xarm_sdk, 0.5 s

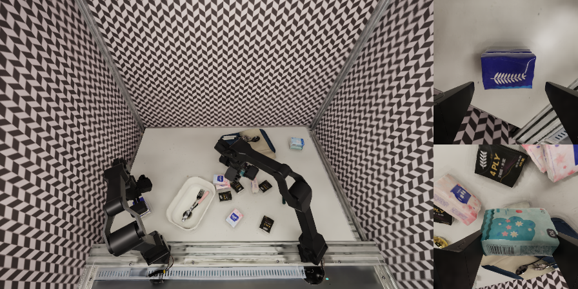R 355 -44 105, 27 -20 -94, 58 82 0, 63. L 194 433 93, -5 7 -100, -83 -55 0, 79. Camera -110 67 878, 63 0 -78, -1 -100 -1
right.set_servo_cartesian([354.9, -44.0, 105.5, -179.9, 19.7, 144.7])
right.set_gripper_position(626)
left.set_servo_cartesian([194.4, 433.0, 93.1, 179.8, 4.9, -56.5])
left.set_gripper_position(777)

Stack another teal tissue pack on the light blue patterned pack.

right.set_servo_cartesian([355.1, -43.8, 118.4, -180.1, 19.7, 144.5])
right.set_gripper_position(614)
left.set_servo_cartesian([194.4, 432.9, 93.2, 179.7, 5.0, -56.5])
left.set_gripper_position(780)
